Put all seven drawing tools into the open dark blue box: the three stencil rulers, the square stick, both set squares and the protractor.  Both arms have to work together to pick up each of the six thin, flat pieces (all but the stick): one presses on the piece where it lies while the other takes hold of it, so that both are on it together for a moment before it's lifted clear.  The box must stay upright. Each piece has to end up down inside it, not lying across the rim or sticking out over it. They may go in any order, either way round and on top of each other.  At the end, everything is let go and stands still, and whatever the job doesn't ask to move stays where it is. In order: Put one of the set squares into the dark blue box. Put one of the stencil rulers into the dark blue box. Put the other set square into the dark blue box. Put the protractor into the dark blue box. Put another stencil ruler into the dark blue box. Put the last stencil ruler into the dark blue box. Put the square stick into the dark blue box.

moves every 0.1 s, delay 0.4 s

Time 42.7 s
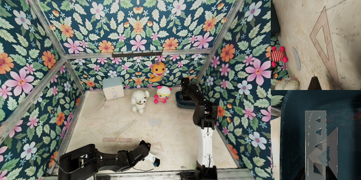C546 R613693411546582535493543410030 L520697312556558559467581452000

R499516496
R499516495
R499514496
R499511495498500500514
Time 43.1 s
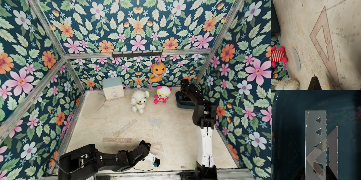C546 R613697411546582535492543410030 L520697312556558559467581452000

R499509496498500500511
R499508495498500500509
R499507495
R499507494
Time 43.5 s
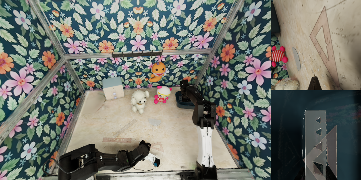C546 R613699411546582535492543410030 L520697312556558559467581452000

R499505495
R499502497
R500501498
R499501498
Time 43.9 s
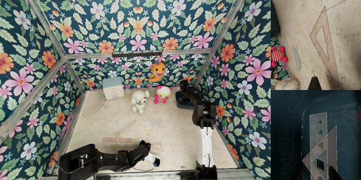C546 R613700411546582534492542410040 L520697312556558559467581452000

R499501498
R499501498
R499501498
R499501498
R499501498
R500501498
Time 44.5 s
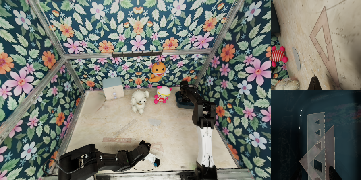C546 R613701411546582534492542410040 L520697312556558559467581452000

R500501498
R500501498
R500501498
R500501498
R500478499502500501500
R500454499504499500500
R498437496504498500500
R496420495506496499500
R497425503509496499500
R491430497505490498500
R484440490500485497500
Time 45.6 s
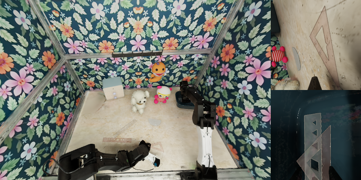C546 R613700408546583531492539408040 L520697312556558559467581452000

R478453482494480496500
R475460478492477496500
R471469479491474496506
R471475480491473496506
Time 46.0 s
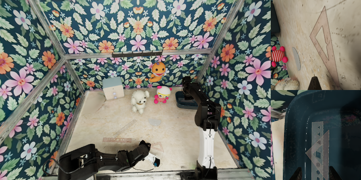C546 R613685405546583532496538408040 L520697312556558559467581452000

R472479481491473497505
R473481482492474497500
R472481484493474497500
R472483484493473498500
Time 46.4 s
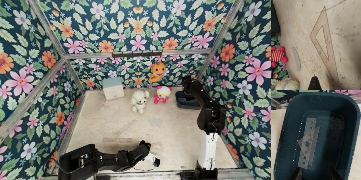C546 R607679396544585530515525404044 L520697312556558559467581452000

R472484484493473498500
R473485484493473499500
R472486483493473499506
R472487483494473500506
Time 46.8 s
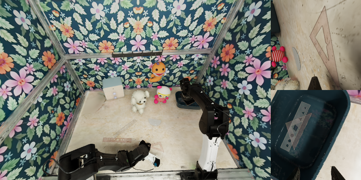C546 R600679386540588526538509408046 L520697312556558559467581452000

R472488483494473500505
R472488484494473500500
R472489484495473501500
R471490483494473501500
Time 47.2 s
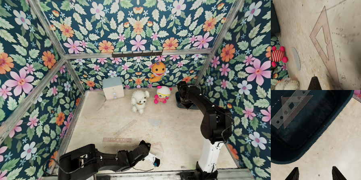C546 R594681377537590522559496420050 L520697312556558559467581452000

R471490483495472502500
R471490484495472502500
R471491483495472502506
R471492483495472503506
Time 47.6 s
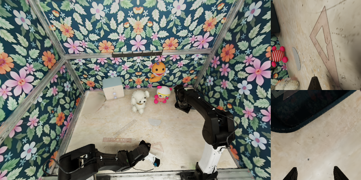C546 R587682368533592519577485438054 L520697312556558559467581452000

R471493483495472503505
R471493482495473504500
R470493482496473504500
R470493482496472505500
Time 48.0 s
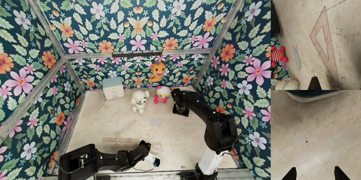C546 R580684360529594516590479462058 L520697312556558559467581452000

R470494481496472505500
R470494482496472505500
R469495481496472505506
R469495481495472506506
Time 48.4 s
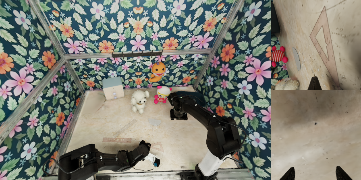C546 R574686351526596513596476488061 L520697312556558559467581452000

R469496480495472506505
R470496480496472507500
R469496480496472507500
R469496480497472508500
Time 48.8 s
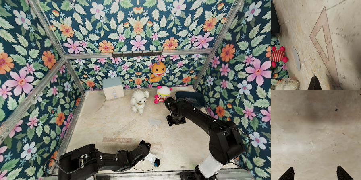C546 R567688342522597510596476516065 L520697312556558559467581452000

R467496482497472509500
R467497481497472509500
R465496483498472510506
R463497484499472511506
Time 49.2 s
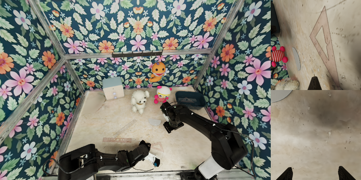C546 R561690334519598507588480543068 L520697312556558559467581452000

R462497485500472512505
R461497485500472512500
R463497485500473512500
R467497486499476511500
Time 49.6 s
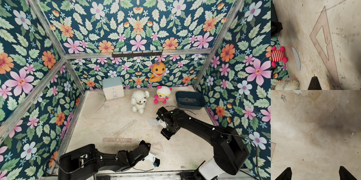C546 R555692325515599504574486566072 L520697312556558559467581452000

R471496488499479510500
R476494495500486510500
R478494496501488509500
R479495496501490509500
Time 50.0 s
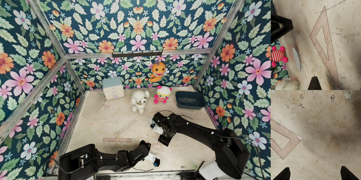C546 R548694318510599502555493583075 L520697312556558559467581452000

R479495495500489509500
R479494495500490509500
R479494496500491509500
R480494495500491508500
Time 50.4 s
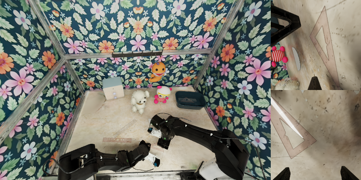C546 R544695314508600501543496590075 L520697312556558559467581452000

R480495495500491508500
R482494498500493508500
R484494500501495508500
R485493501501496508500
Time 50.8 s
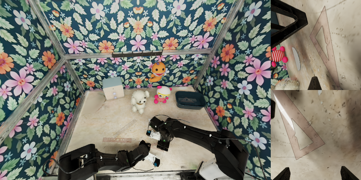C546 R543696312507600499536498593075 L520697312556558559467581452000

R485493501501497507500
R485492502501497507500
R485492502501497507500
R487492503501498507500
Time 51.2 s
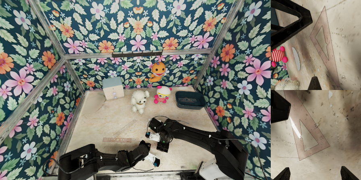C546 R542697310506600499531499595075 L520697312556558559467581452000

R489492503502499506500
R491493504502499504500
R494495503
R498498502
